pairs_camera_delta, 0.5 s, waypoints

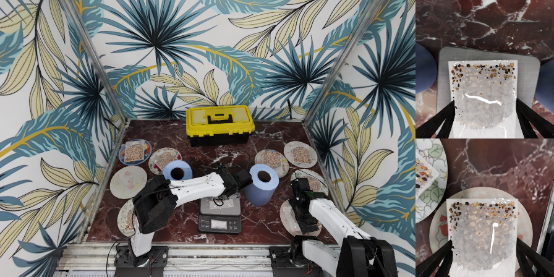R 415 348 828, 33 57 76, 15 76 -63, 93. L 59 240 843, -4 32 95, 99 -8 7, 93. Camera 880, 1 -62 -78

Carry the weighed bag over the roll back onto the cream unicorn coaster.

R: position x=+0 y=-2 z=+2 rotation rx=+0.4 ry=+0.0 rz=+0.1 grip=+1 | L: position x=-3 y=+4 z=+2 rotation rx=-0.4 ry=-0.5 rz=+0.4 grip=+1
